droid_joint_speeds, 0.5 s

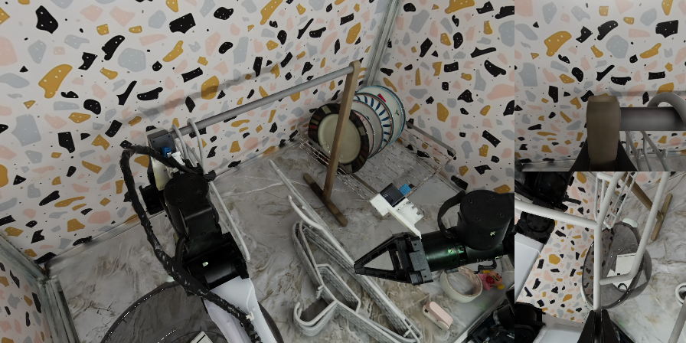R joints 56 78 78 -21 -4 58, 231 61 353, 47 81 -35, 29 -52 -80, 6. L joints -7 105 99 4 -2 0, 568 249 416, 100 -7 -1, -7 -100 -1, 17. Camera 134 338 870, 52 -37 -77, -56 -83 1

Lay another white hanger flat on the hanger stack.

[0.29, 0.07, -0.32, -0.53, 0.50, -0.22, 1.00, 0.00, 0.00, 0.00, 0.00, 0.00, 0.00, 1.00]
